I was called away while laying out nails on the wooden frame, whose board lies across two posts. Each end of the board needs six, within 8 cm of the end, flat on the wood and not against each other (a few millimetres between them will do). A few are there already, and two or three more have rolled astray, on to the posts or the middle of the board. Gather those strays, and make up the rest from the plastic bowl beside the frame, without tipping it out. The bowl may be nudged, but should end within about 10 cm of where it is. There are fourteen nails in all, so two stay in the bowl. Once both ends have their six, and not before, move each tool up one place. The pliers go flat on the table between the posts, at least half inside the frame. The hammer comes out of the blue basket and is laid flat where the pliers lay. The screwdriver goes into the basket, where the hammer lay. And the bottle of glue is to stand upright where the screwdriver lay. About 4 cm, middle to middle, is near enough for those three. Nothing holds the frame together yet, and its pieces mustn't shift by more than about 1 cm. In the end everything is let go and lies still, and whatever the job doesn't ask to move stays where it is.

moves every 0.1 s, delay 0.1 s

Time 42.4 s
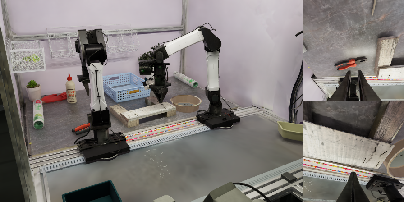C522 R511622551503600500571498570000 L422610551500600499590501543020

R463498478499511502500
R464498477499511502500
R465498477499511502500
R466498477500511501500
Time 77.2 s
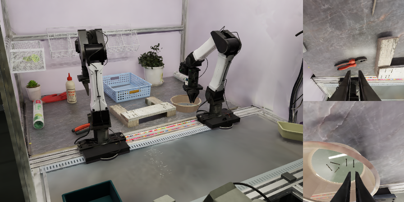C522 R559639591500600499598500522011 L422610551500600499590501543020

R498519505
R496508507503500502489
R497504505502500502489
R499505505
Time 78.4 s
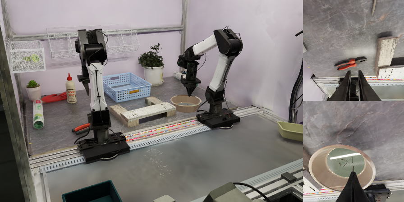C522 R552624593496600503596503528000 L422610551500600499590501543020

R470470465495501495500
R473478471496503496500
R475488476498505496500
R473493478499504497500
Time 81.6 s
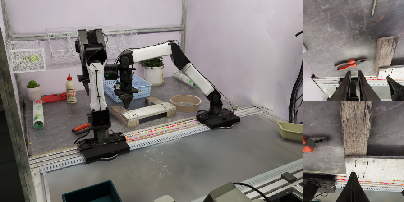C522 R469625540498600499585502553000 L422610551500600499590501543020

R500510494501501497500
R501510495501501497500
R500511495
R499513495
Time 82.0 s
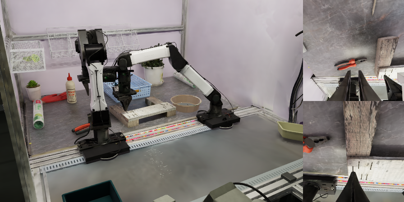C522 R468627539500600499585501553000 L422610551500600499590501543020

R498514495
R498512495
R498510495
R499508495
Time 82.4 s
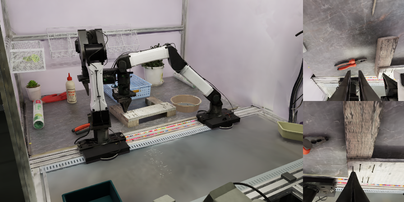C522 R468629539500600499585500553000 L422610551500600499590501543020

R500507496
R500507496
R500506496
R500505497
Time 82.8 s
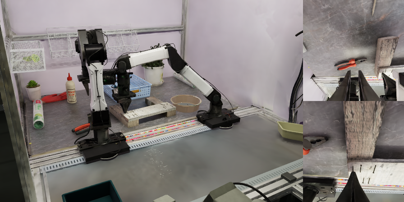C522 R468631538501600499585500553000 L422610551500600499590501543020

R499502498
R499498500
R499498501
R499498501
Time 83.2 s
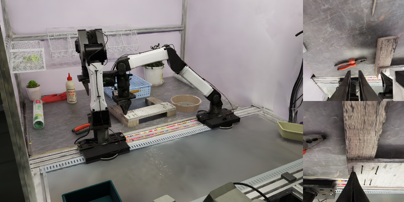C522 R468631537502600499585499553000 L422610551500600499590501543020

hold
hold
hold
hold
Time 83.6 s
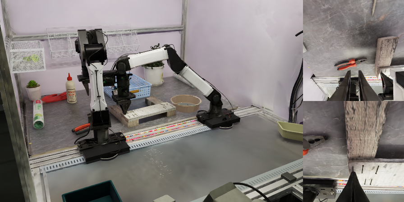C522 R467631537501600499585499552000 L422610551500600499590501543020

hold
R501500500500500500514
R501501500500500500510
R501501500500500500507
hold
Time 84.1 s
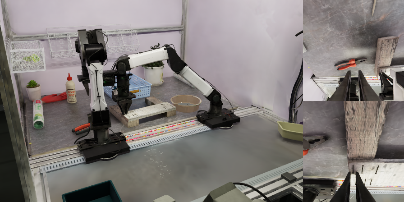C522 R467631538501600499585499552012 L422610551500600499590501543020

hold
hold
hold
R507480504
R513461508
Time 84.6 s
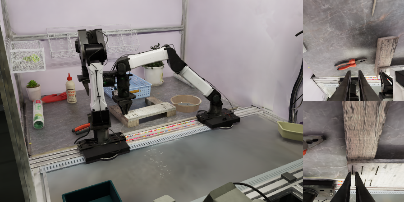C522 R468632538502600500585499552011 L422610551500600499590501543020

R523456515
R529453519
R533459523
R534467526
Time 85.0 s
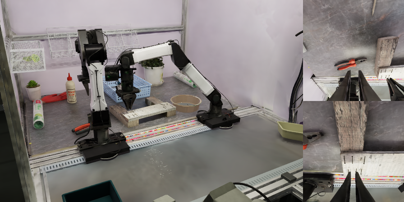C522 R474623540502600499585498552011 L422610551500600499590501543020

R533478525
R532484524
R529489524500497503500
R528492524500497504500
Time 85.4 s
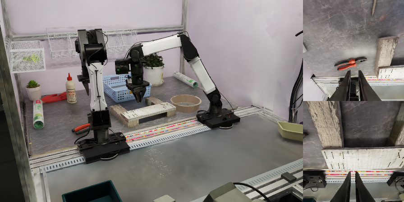C522 R488618548506600500586495551011 L422610551500600499590501543020

R527494524500497505500
R527496524500498505500
R526496524500498506500
R525497524500497506500
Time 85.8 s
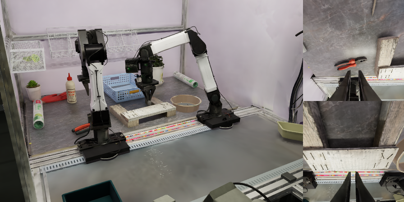C522 R498619555506600499586495551011 L422610551500600499590501543020

R525497524500497505500
R525497524500497505500
R526498524500497505500
R528499523500496504500
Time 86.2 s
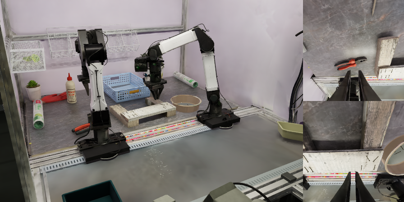C522 R510621563505600499586496551011 L422610551500600499590501543020

R528499523501496504500
R528499523501496504500
R528500523501496504500
R529500523500496504500
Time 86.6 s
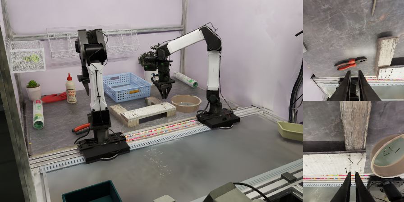C522 R520622569504600499586497551011 L422610551500600499590501543020

R529500523500496504500
R529500523500496504500
R528501522501495503500
R529502521501495503500
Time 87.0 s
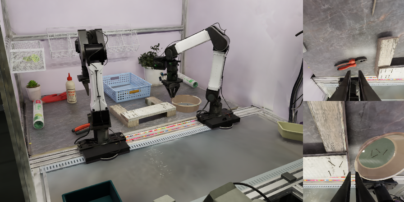C522 R531624577503600498587498550011 L422610551500600499590501543020

R529504521501494503500
R529505522501494503500
R522514518501494503500
R515522514501494503500
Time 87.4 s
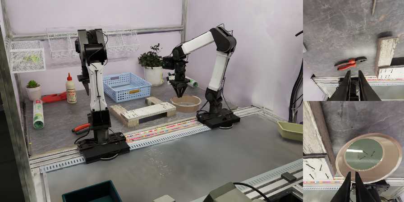C522 R543627585503600498587498549011 L422610551500600499590501543020

R506518509501494503500
R499518507501495504500
R494518507502496504500
R495521504501497503500
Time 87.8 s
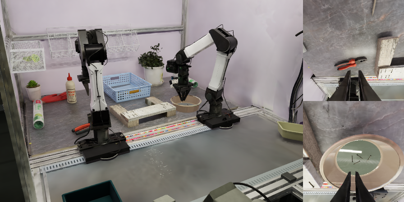C522 R545633586503600498585498552011 L422610551500600499590501543020

R495517504501498503500
R494513505501499504500
R494511504501499503500
R496510503500499503500
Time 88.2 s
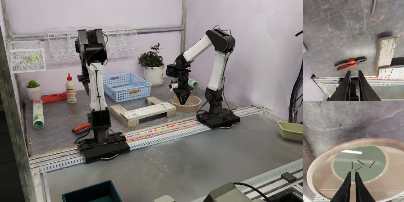C522 R545639586503600499585498553011 L422610551500600499590501543020

R496510503
R497509502
R496509502
R497508501
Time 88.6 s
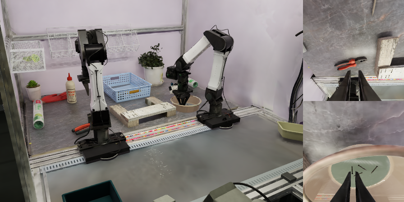C522 R545642586502600499585499553011 L422610551500600499590501543020

R497506501
R497503501
R497502501
R498502500
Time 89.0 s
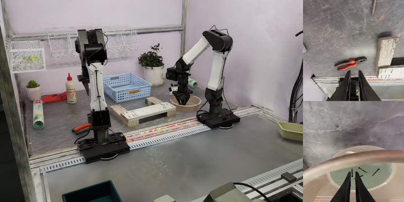C522 R545643586502600499585499553011 L422610551500600499590501543020

R498502500
R498502500
R498502500
R498502500
R498501500
hold
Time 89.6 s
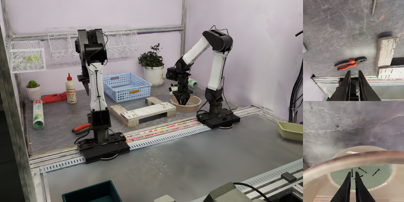C522 R545643586502600499584499554011 L422610551500600499590501543020

R499502501500500501489
R499501501500500501489
hold
hold
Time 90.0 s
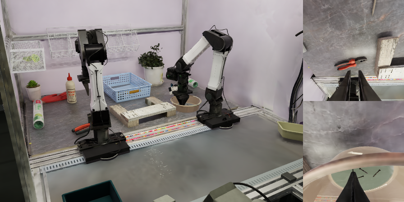C522 R544643586500600498584501554000 L422610551500600499590501543020

hold
R500480500
R500458500
R494441495
R489431489
R487445475
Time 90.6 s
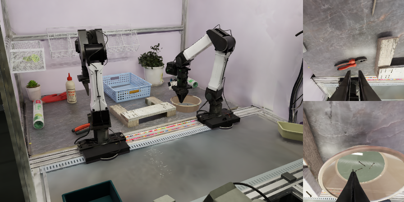C522 R542633588498600500584502554000 L422610551500600499590501543020

R488461464497502496500
R488478462497504495500
R486486466498506496500
R483493470500507497500
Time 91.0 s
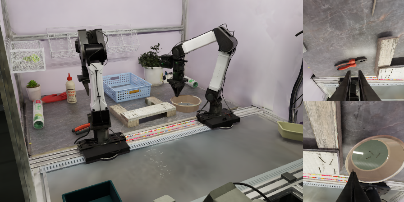C522 R535623578498600499581502558000 L422610551500600499590501543020

R480497472500507498500
R478498473501507499500
R475498476502507501500
R479495485502507502500
